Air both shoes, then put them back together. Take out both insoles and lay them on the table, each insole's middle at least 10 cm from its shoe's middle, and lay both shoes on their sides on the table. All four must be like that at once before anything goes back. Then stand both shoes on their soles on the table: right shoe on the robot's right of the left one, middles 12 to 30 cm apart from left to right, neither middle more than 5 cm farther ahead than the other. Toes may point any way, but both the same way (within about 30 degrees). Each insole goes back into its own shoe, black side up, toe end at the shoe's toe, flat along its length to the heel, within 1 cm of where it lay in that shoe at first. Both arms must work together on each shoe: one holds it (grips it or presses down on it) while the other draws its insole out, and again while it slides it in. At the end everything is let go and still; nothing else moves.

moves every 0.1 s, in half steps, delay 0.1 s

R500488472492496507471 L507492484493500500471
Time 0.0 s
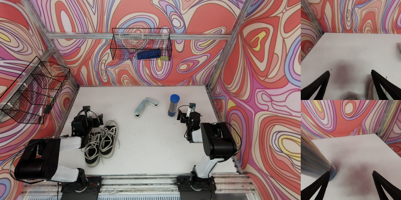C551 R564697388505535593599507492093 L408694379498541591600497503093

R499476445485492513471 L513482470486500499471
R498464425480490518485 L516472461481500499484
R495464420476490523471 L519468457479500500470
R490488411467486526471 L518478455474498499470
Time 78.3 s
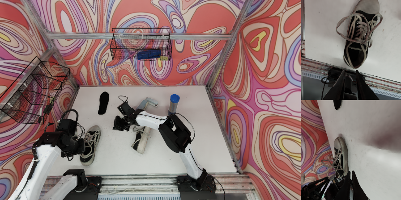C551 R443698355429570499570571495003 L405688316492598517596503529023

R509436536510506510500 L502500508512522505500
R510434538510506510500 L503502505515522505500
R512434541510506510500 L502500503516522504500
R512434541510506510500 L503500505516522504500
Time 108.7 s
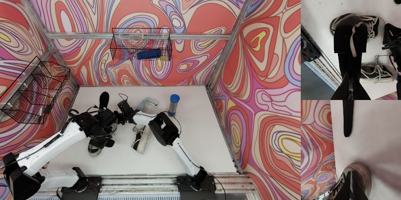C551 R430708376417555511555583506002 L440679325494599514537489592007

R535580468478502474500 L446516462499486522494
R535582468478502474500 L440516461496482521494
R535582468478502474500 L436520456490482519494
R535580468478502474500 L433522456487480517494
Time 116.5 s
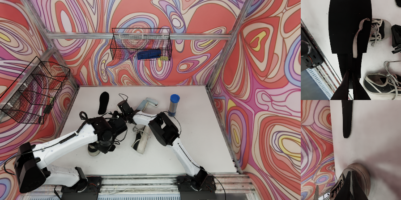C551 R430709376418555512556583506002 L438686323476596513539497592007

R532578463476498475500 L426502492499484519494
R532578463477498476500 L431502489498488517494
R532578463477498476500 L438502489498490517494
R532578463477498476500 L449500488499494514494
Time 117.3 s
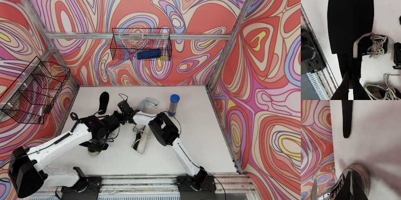C551 R430709376418555512556583506002 L429686324471595511528498596007

R532578463477498476500 L450502485497494515494
R532578463477498476500 L457500486496498514494
R532578463477498476500 L463500484496498514494
R532578463477498476500 L468500484496500514494
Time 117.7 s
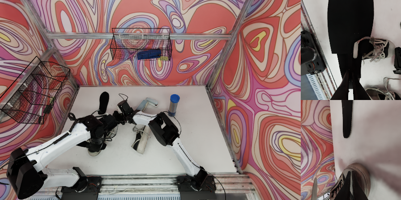C551 R430709376418555512556583506002 L427686324470595510526498597007

R532578463477498476500 L468500484496500514494
R532578463477498476500 L468500484498500513494
R532578463476498475500 L469500483498500513494
R532578463477498476500 L474498487497500511494
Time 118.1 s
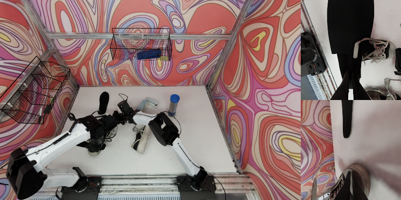C551 R430709376418555512556583506002 L425687323467594510526499596007

R532578463477498476500 L484498493498500508494
R532578463477498476500 L491498496
R532578463477498476500 L496500498
R532578463477498476500
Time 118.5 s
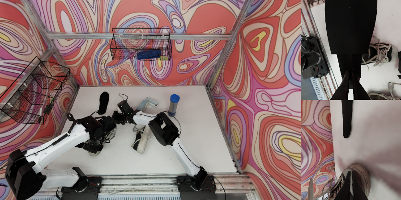C551 R430709376418555512556583506002 L423686322464593509526501596007

R532578463476498475500
R532578463477498476500
R532578463477498476500
R532578463477498476500
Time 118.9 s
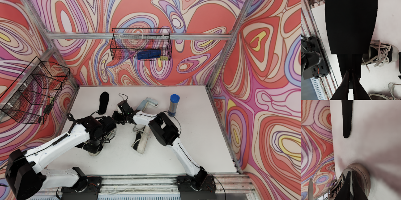C551 R430709376418555512556583506002 L422686322464593509526501596007

R532578463476498475500
R532578463477498476500
R523550473477498476500 L492488526496510498494
R516524484477498476500 L480474549495518499494
R506498494477498476500 L472460572494528497494
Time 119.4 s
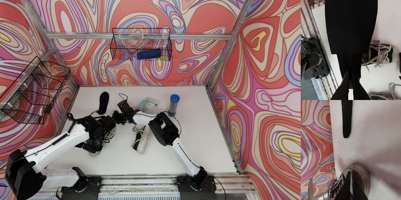C551 R430709376419557511558581504002 L420685324464593508527503596007

R508500493480498481500 L486468559496528498494
R523474491486498487500 L484470560496534500494
R538448490491498492500 L482470568494538501494
R547422489493498495500 L474464584494538501494
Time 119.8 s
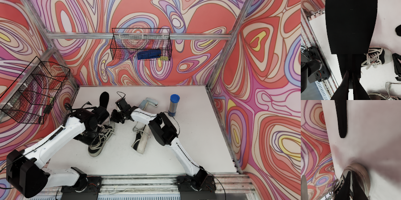C551 R431709377423564508564577499002 L416680332466594508538506592007

R559402482494496497500 L471472590496540500494
R561382481 L471484590496544500494
R556362484505496509500 L472492592496544500494
R526358497510496517500 L486494572499534498494
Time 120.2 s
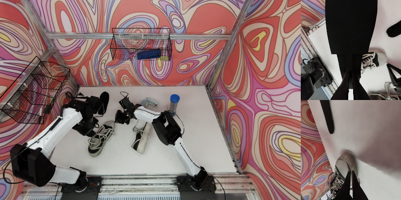C551 R443708372432573502573568490002 L410678343466594507551512585007

R501362509516494523500 L499494554503526498494
R504360507517494525500 L495500560502528496494
R521358497516494523500 L482506582501530497494
R518358499516494523500 L487506577502524496494
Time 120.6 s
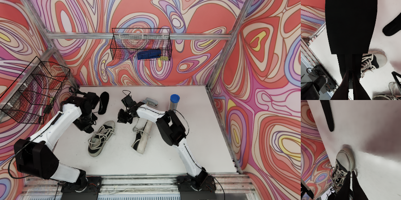C551 R448704370433574501574567490002 L406678349466594508561516578007

R518344503518494527500 L489510580503528494494
R516356500522498518527 L487508586503532494494
R528374488521502504527 L478510603503536494494
R531382487521504497514 L476514606501538495494
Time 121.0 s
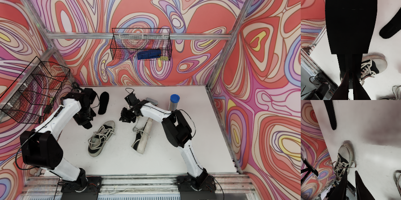C551 R454696368434575503575566490029 L402681359467594507570519569007

R533394490525506490527 L477516608500542493494
R533404486524508486527 L476514611500542493494
R533414481524508486514 L477514608503542494494
R535418480522508485527 L476516606501542495494
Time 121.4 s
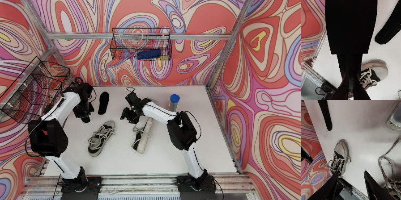C551 R461692365446584509583554490056 L396684371470595507581521555007

R537418484523510484527 L476516606501544495494
R533416490524510486514 L474516607501542495494
R534418487524512486500 L472518604501542495494
R536418486522514485500 L473518601499542494494
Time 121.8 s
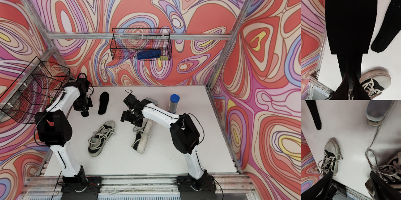C551 R468692360462591514591540489082 L390688384472596509589523539007

R536420486523514487500 L474518598499540494494
R542422485523516484500 L477534589499538494494
R546422483524518482500 L481552575497536495494
R537424488521518488500 L489550557497528495494
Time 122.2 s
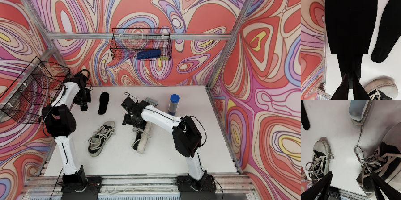C551 R475691356479596520596524487082 L385692396474596510595523522007

R535426489521518488500 L498562545501520495494
R536428491521518488500 L502570536508512493494
R535428489521518488500 L505580532510508494494
R523426496520514498500 L504562535513504495494
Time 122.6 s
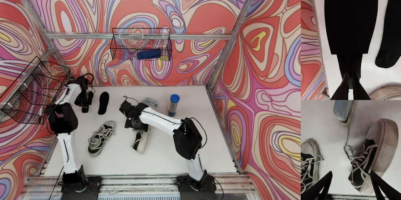C551 R482691352496597525598508483082 L384704397476597505596523514007

R527424494520514495500 L502552543516502495494
R528424493522516494500 L502550543517502497494
R531426489521516492500 L502556536514502496494
R519428493521514500500 L504550530511502496494
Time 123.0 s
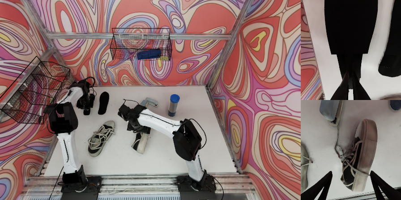C551 R487690349510596528598496479082 L384710398476597507596523514007

R518428499520514502500 L503532533511502496494
R514430501519512505500 L504518535513502495494
R512430500519512505500 L504512530511500496494
R509432499518510508500 L504512528511500496494
